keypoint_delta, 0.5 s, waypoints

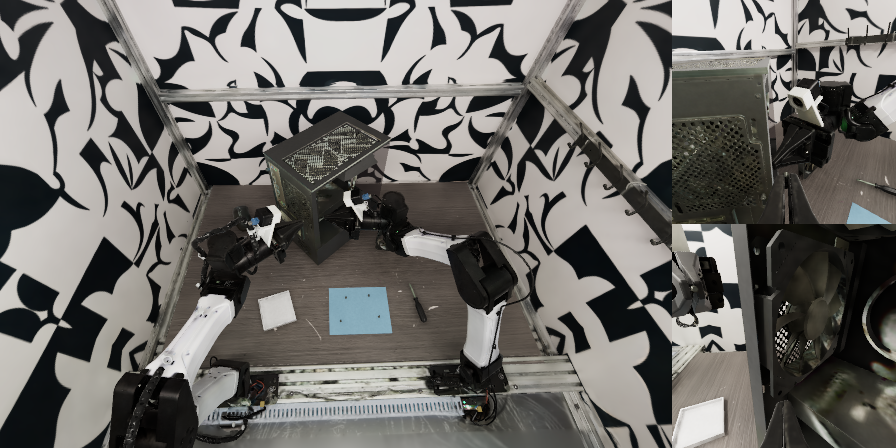R -12 643 499, -100 0 6, 6 -2 100, 0. L -89 571 421, 78 -2 63, 63 3 -78, 5. Camera 887, 1 80 60, 100 -1 0

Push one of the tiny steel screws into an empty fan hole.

R494503504500502501500503501 L502471516485506520489508510
